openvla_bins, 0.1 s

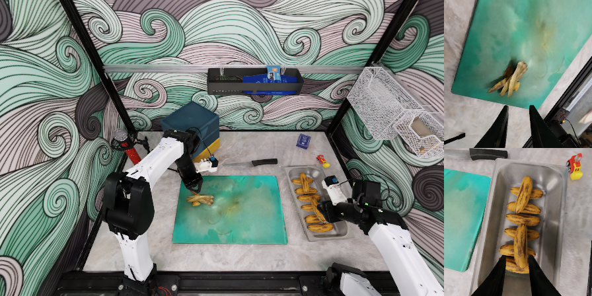R 384 220 719, -12 15 98, 98 -15 14, 36. L -103 155 754, 20 76 62, 47 48 -74, 32. Camera 799, 0 -65 -76

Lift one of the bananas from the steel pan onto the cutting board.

128 128 128 128 128 128 99 128 128 128 128 128 128 89
